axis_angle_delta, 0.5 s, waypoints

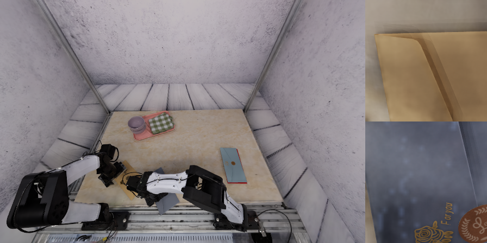R 105 75 14, 3 -3 -100, 53 -85 5, 54. L 204 316 15, 1 -3 -100, 75 -66 3, 72. Camera -61 -59 802, 66 0 -75, 0 -100 -1

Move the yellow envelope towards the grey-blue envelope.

right position: -0.2 -0.2 -0.6; rotation: -0.54 0.84 -0.01 0.9; gripper: 4.3
left position: 0.2 0.2 -0.3; rotation: 0.22 -0.98 0.02 0.4; gripper: 7.3
